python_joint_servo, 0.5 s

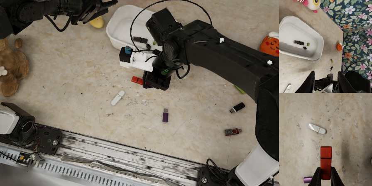R joints 45 101 73 -47 -19 -40, 223 -4 93, -9 39 -92, 99 -1 -10, 16. L joints -18 69 58 -23 24 -54, 332 128 258, 59 -61 -53, 8 -61 79, 39. Camera -90 -55 733, 39 9 -92, 24 -97 0
right.servo_j([0.793, 1.756, 1.266, -0.817, -0.340, -0.704])
right.gripper.move(0.016)
left.servo_j([-0.314, 1.206, 1.016, -0.396, 0.417, -0.942])
left.gripper.move(0.039)

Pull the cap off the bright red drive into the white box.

right.servo_j([0.445, 1.888, 1.553, -0.898, -0.727, -1.552])
right.gripper.move(0.000)
left.servo_j([-0.507, 1.309, 0.852, -0.065, 0.340, -0.982])
left.gripper.move(0.040)
